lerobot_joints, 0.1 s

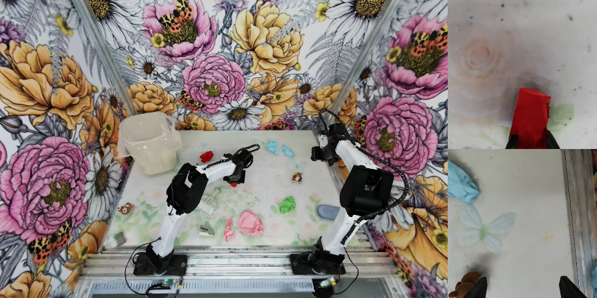R joints -14 108 87 -45 0 -8, 439 -417 130, 40 -11 -91, -13 -99 6, 63. L joints -41 128 97 -44 -10 -31, 379 4 28, 29 -3 -96, -16 -99 -1, 22. Camera -128 56 880, 64 0 -77, 0 -100 -1
{"right_j1.pos": -14.4, "right_j2.pos": 107.9, "right_j3.pos": 87.4, "right_j4.pos": -44.9, "right_j5.pos": 0.4, "right_j6.pos": -7.9, "right_grip.pos": 67, "left_j1.pos": -41.1, "left_j2.pos": 127.8, "left_j3.pos": 96.6, "left_j4.pos": -44.3, "left_j5.pos": -9.8, "left_j6.pos": -31.1, "left_grip.pos": 23}

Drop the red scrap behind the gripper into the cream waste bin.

{"right_j1.pos": -14.4, "right_j2.pos": 107.9, "right_j3.pos": 87.4, "right_j4.pos": -44.9, "right_j5.pos": 0.4, "right_j6.pos": -7.9, "right_grip.pos": 68, "left_j1.pos": -38.4, "left_j2.pos": 120.4, "left_j3.pos": 100.1, "left_j4.pos": -52.7, "left_j5.pos": -9.3, "left_j6.pos": -28.5, "left_grip.pos": 0}
